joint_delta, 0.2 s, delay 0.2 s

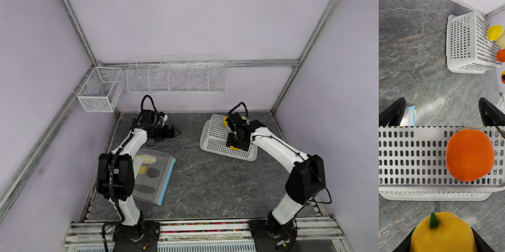R joints 25 99 85 -60 15 40, 362 -181 156, 35 -10 -93, -29 -96 0, 63. L joints -6 102 78 -31 35 -14, 429 156 163, 39 -63 -67, -21 -77 60, 95. Camera -116 78 886, 64 -2 -77, -2 -100 0

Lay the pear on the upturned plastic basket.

R487648734404497488496 L500500500500500500501
